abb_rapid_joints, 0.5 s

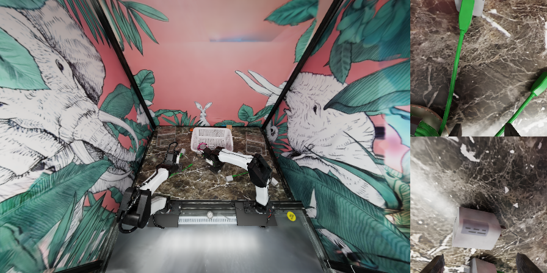R joints 51 114 85 -65 9 -1, 244 -45 68, 7 -15 -99, 78 -61 15, 66. L joints -8 69 30 -21 1 -4, 268 254 59, 49 -11 -87, -11 -99 6, 38. Camera -119 63 900, 63 -1 -77, 0 -100 2
T_ROB_R: MoveAbsJ [51.1,113.9,85.4,-65.4,9.0,-1.1], vmax, fine, tool0;
T_ROB_R: g_MoveTo 65.6;
T_ROB_L: MoveAbsJ [-8.0,69.0,29.6,-20.6,1.0,-4.0], vmax, fine, tool0;
T_ROB_L: g_MoveTo 37.9;

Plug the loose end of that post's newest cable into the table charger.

T_ROB_R: MoveAbsJ [50.9,112.8,85.6,-65.0,9.0,-75.5], vmax, fine, tool0;
T_ROB_R: g_MoveTo 66.3;
T_ROB_L: MoveAbsJ [-7.7,74.6,25.6,-3.3,17.3,18.2], vmax, fine, tool0;
T_ROB_L: g_MoveTo 38.1;
